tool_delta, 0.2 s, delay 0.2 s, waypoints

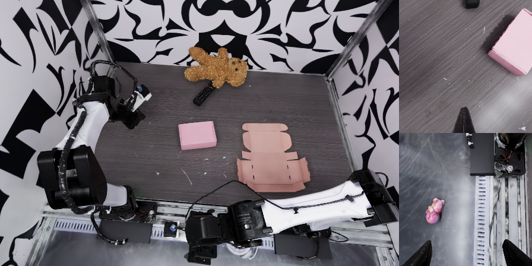R -25 688 37, -54 84 -10, 3 13 99, 80. L -213 691 458, 41 83 39, 71 -2 -70, 0. Camera 840, 1 87 49, 100 -1 0

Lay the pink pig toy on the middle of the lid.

R484446541494483549499 L500500500499500500500
